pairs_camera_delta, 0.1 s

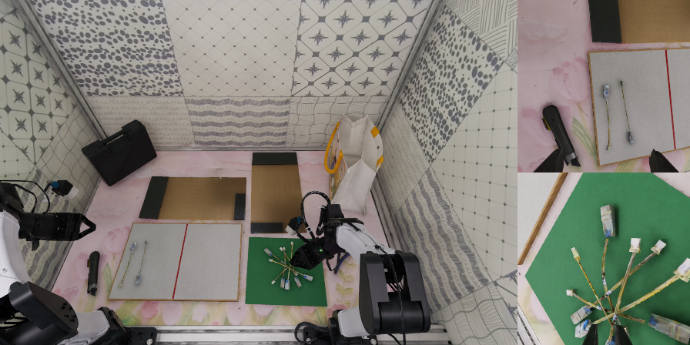R 114 278 852, -60 52 61, 65 -13 75, 14. L -480 150 739, 25 22 94, 97 -5 -24, 63. Camera 896, 0 -63 -77

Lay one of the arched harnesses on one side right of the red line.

R: position x=+0 y=+0 z=-1 rotation rx=+0.2 ry=-0.1 rz=+0.1 grip=+1 | L: position x=+0 y=+0 z=+0 rotation rx=+0.1 ry=+0.1 rz=+0.0 grip=-1
